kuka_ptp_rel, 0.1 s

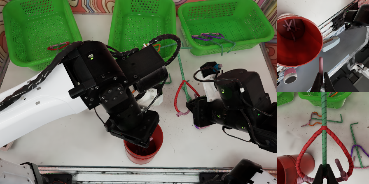R joints 39 51 50 -51 1 25, 199 -152 190, 50 38 -77, 30 -92 -26, 7. L joints -61 94 98 -83 28 -34, 86 -14 235, -33 -37 -87, -40 -78 48, 5. Camera -16 15 690, 45 -3 -89, -1 -100 3

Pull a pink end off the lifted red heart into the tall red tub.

R: PTP_REL {A1 -2.05, A2 0.39, A3 -0.61, A4 2.70, A5 -2.85, A6 -4.21}
R: GRIP(5.3)
L: PTP_REL {A1 -0.73, A2 -1.78, A3 -2.41, A4 2.46, A5 -2.66, A6 -0.05}
L: GRIP(1.0)
